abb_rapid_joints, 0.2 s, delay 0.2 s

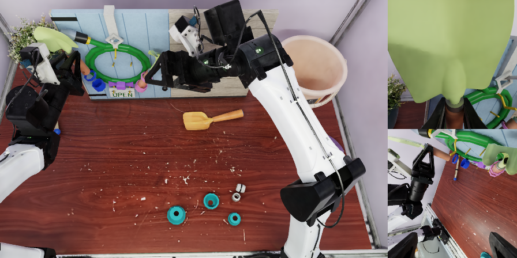R joints 28 114 129 -64 -38 25, 375 18 323, 13 77 -62, 36 -62 -70, 87. L joints -4 90 45 51 11 -14, 474 249 279, 97 -24 8, -25 -94 22, 21. Camera -7 -7 861, 44 -6 -90, -2 -100 5
T_ROB_R: MoveAbsJ [28.5,114.1,128.7,-64.5,-38.4,24.6], vmax, fine, tool0;
T_ROB_R: g_MoveTo 86.6;
T_ROB_L: MoveAbsJ [-3.8,89.7,44.9,50.5,10.7,-13.7], vmax, fine, tool0;
T_ROB_L: g_MoveTo 21.2;

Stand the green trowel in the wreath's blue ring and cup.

T_ROB_R: MoveAbsJ [28.5,114.1,128.6,-64.3,-38.4,24.5], vmax, fine, tool0;
T_ROB_R: g_MoveTo 87.3;
T_ROB_L: MoveAbsJ [-3.0,91.2,46.3,50.1,9.9,-16.1], vmax, fine, tool0;
T_ROB_L: g_MoveTo 0.0;
